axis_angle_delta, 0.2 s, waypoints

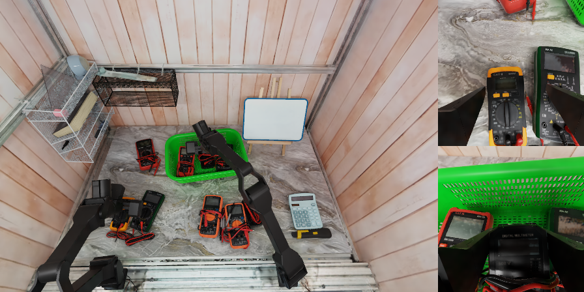R 534 2 84, 55 17 -82, 16 -98 -10, 60. L 255 320 75, 52 0 -85, -9 -99 -5, 85. Camera -116 -59 907, 63 -1 -78, -1 -100 0

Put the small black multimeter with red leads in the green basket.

right position: 0.0 0.1 -1.3; rotation: -0.08 0.99 0.07 0.9; gripper: 2.0
left position: -0.3 -1.4 -0.2; rotation: 0.04 0.00 -1.00 1.8; gripper: 8.6
